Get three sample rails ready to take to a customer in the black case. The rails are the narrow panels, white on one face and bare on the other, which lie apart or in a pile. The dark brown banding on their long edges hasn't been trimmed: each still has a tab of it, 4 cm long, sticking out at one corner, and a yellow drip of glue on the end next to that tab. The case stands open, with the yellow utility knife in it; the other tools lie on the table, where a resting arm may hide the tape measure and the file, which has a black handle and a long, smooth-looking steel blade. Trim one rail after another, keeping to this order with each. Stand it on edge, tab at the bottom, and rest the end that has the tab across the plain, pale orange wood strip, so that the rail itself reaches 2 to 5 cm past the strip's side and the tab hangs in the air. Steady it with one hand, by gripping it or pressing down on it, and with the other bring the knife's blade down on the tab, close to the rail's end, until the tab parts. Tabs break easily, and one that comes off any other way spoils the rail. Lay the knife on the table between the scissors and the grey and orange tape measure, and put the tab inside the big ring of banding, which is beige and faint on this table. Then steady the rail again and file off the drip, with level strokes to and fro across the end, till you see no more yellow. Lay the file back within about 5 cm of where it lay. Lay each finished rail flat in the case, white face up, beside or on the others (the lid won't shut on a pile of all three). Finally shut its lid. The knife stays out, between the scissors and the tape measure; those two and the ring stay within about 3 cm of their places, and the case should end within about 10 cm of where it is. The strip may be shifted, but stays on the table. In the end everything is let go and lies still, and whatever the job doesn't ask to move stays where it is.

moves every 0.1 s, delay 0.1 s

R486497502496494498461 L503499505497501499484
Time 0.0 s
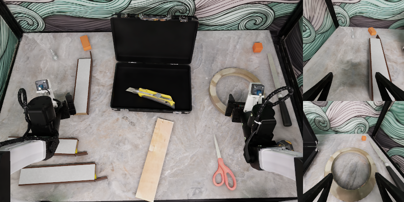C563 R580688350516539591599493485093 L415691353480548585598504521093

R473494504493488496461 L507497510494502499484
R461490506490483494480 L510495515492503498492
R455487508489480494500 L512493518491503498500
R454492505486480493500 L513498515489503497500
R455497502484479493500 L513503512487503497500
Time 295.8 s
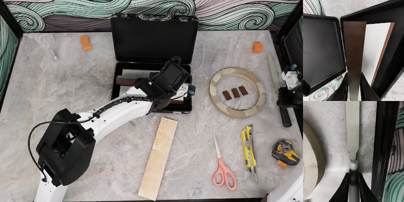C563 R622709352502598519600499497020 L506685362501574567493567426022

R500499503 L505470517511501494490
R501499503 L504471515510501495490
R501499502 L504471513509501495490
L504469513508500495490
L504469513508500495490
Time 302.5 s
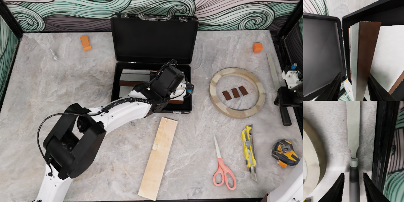C563 R622707352501598518600499497041 L507694369505568574495574433053

R494451507507498501538 L498476481
R487449508510496504538 L499461476502499498500
R480454512513493507520 L497449472503499498500
R474459516516491509500 L495445471503499498500
R472467517516490509500 L492455472
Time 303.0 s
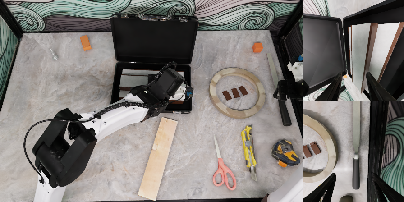C563 R619694354498597524600502499079 L506686363506567574496574433053

R466473518518488511500 L484466470
R460476519520486512500 L478473467497499503500
R467478518518488510500 L480482472497499503500
R466473522521487510500 L477485473498499503500
R464469525524486511500 L472489473
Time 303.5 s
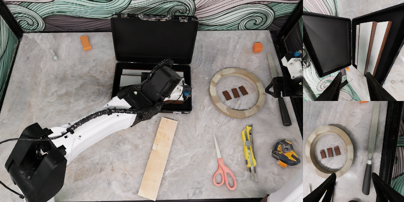C563 R609689357483591537598515510079 L501672355507566575497575434053

R458468525526484513500 L465493469498499503500
R454465527528483514500 L463489470
R454464527529483514500 L464487472
R454463527529483514500 L464488474
R454461527530483514500 L462491475
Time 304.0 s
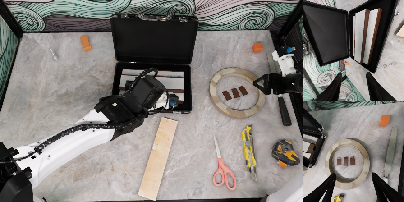C563 R596685363463577553593525528079 L489668345506567574497574433053

R455459526530483515500 L462493474
R454458525530483515500 L463494473
R455457524530483516500 L464495473498502502500
R455458523530483516500 L476498480498502502500
R455460521529483516500 L487502487498502502500
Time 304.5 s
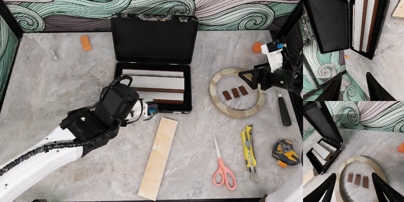C563 R581678371442552563581529551079 L474663337505565575498576435053

R456464520528484515500 L496506492497502502500
R457468520526484515500 L497508493497502502500
R459471521524485514500 L497507493497502502500
R461470522522486512500 L497507493497502502500
R462469523520488510500 L497504494
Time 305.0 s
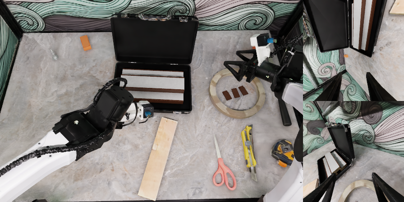C563 R565671380425522562566526571079 L473664335505567574496575433053

R464467525519490508500 L498501496
R468466528517493506500 L499499498
R473468527514495504500
R478474523511496503500
R487481515508498502500
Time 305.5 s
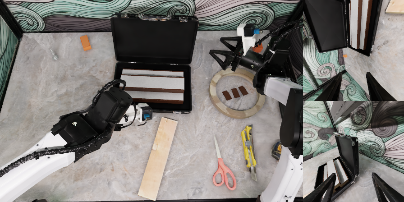C563 R553664390418508557557520579079 L472664334506567574495574433053

R490486513506499501500
R491488513504500500500
R490488515504500500500
R489490513504500500500
R490493512
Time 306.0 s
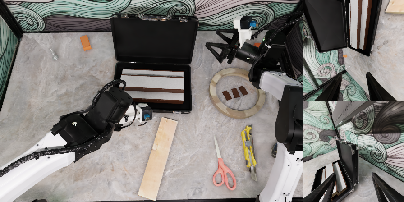C563 R550662393418505556556519581079 L472664334506567574495574433053

R491495511
R492494512
R492493511
R493493509
R495495506
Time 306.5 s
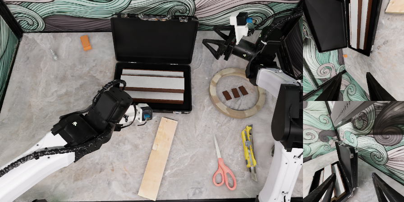C563 R548661396418505556556518581079 L472664334506567574495574433053

R496496505
R496496505
R496495504
R496494504
R497494503
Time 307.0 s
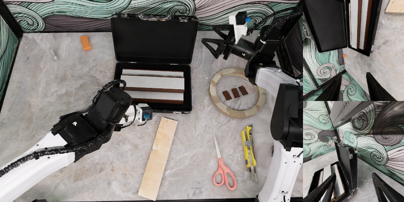C563 R548661397418505556556518581079 L472664334506567574495574433053

R498496502
R499498501
hold
hold
hold
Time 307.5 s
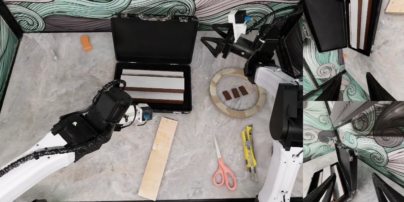C563 R547660398418504557556517581079 L472664334506567574495574433053

hold
hold
hold
hold
R491500506
R481501512
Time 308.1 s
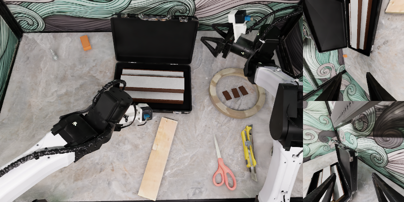C563 R547660398418504557556517581079 L472664334506567574495574433053

R473501517
R470503518
R473505519497501500500
R476506520496502500500
R487507514496502500500
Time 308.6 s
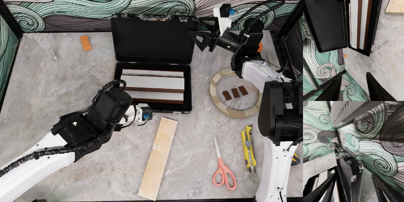C563 R534659405416502555555514583079 L472664334506567574495574433053

R496507508496502500500
R502505494502502495466
R504502485509502490466
R503501475515501485482
R502490470520500483500
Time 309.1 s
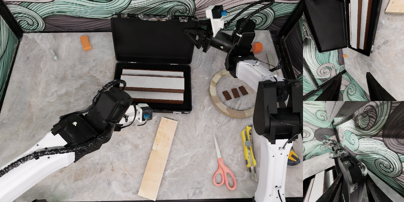C563 R532666404418507557557510581046 L472664334506567574495574433053

R501479468525498481500
R498479466526496481500
R497483465526496480500
R496486463526495480500
R495490462526495480500
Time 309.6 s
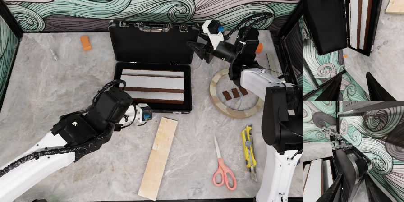C563 R533664395420511558556480581046 L472664334506567574495574433053

R494492462526494480500
R494496462526494480500
R494499462525494480500
R496504462525494480500
R499506464525494480500
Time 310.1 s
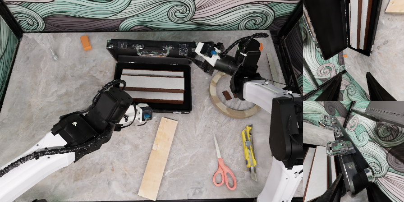C563 R531667380419516556540445573046 L472664334506567574495574433053

R500509465525494480500
R501508467527495480500
R503509470527495480500
R503509471528495480500
R503509474529494481500
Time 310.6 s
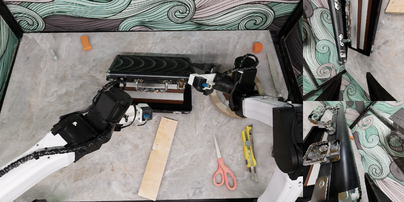C563 R530678368419524554520426564046 L472664334506567574495574433053

R503509476529494482500
R502499485524495487500
R501497488522495488500
R501496491520495490500
R501499490518495491500
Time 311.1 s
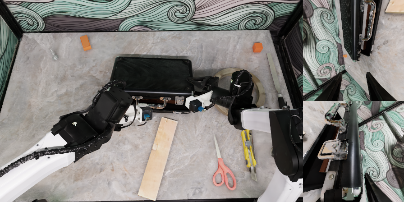C563 R530688360421529554500412547046 L472664334506567574495574433053

R501498491515496493500
R500499493513496494500
R500500493511496495500
R500502493510496496500
R500503493509496496500
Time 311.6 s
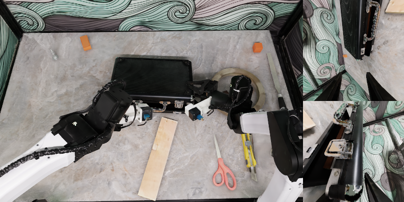C563 R531691358422530555489407535046 L472664334506567574495574433053

R500503493508497496500
R500502493508497496500
R500501493507497497500
R500499494506497498500
R499497495505498499500
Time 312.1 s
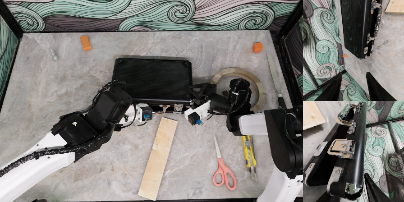C563 R531694357422531555484406530046 L472664334506567574495574433053

R499494495504498500500
R499494496504498501500
R499494496503498501500
R499493496503498501500
R499494496503498501500
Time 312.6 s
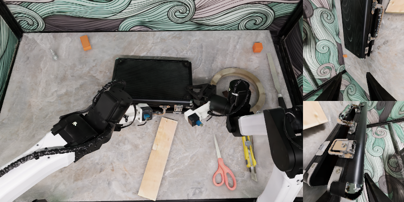C563 R531694357422531555483406529046 L472664334506567574495574433053

R499494496
R499494497
R499495498
R499495498
R499495498
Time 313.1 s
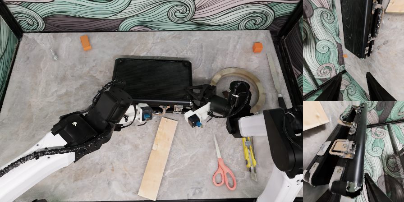C563 R531694356422530555483405527046 L472664334506567574495574433053

R499495498
R499495498
R499496499
R500498499
hold
hold
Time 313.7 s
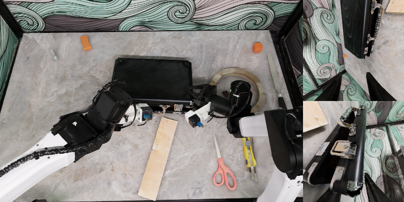C563 R531693356421529555483405526046 L472664334506567574495574433053

hold
R505501497
R509501494
R512502492
R515503493
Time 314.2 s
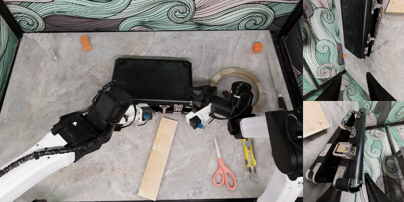C563 R531693354420529553484405526046 L472664334506567574495574433053

R517502493
R518501494
R522491492
R524483490
R529471486
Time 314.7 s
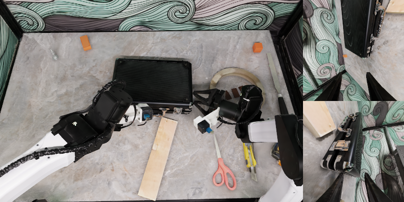C563 R538687350420525554485404522046 L472664334506567574495574433053

R532473480495502497500
R523493483491502497500
R513512488488501497500
R504528494487501498500
R503528498488502498500
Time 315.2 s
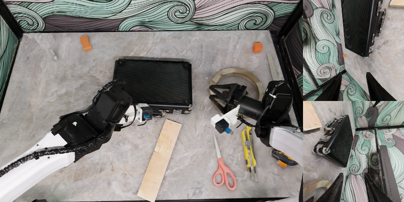C563 R546673345420522555484403517046 L472664334506567574495574433053

R503524501490503498500
R504523502491503498500
R504519503493503498500
R504512504496503498500
R503505504499503498500
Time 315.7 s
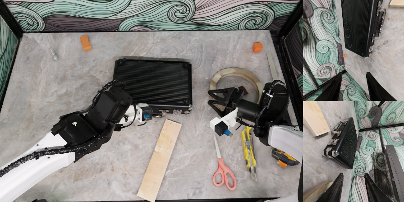C563 R546679344420527553484405525046 L472664334506567574495574433053

R502500504
R501499503
R501498502
R500498501
R500497501
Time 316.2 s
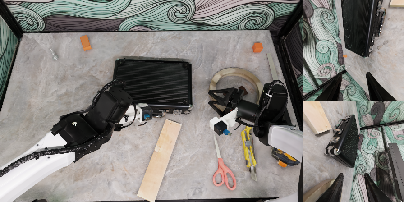C563 R547680345422529555483405527046 L472664334506567574495574433053

R500498500
R500498500
R499498500
hold
hold
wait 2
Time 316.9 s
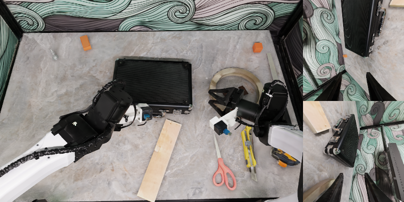C563 R547680345422529555483405526046 L472664334506567574495574433053

hold
hold
hold
hold
hold
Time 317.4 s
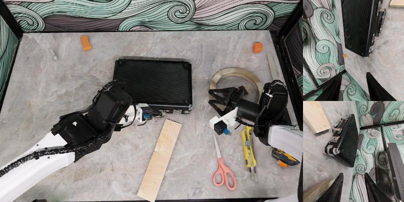C563 R547680345422529555483405526046 L472664334506567574495574433053

hold
hold
hold
hold
hold
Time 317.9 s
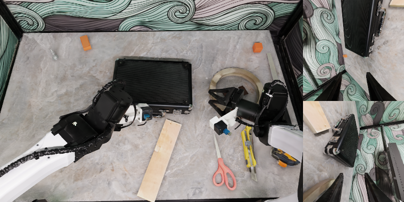C563 R547680345422529555483405526046 L472664334506567574495574433053

done
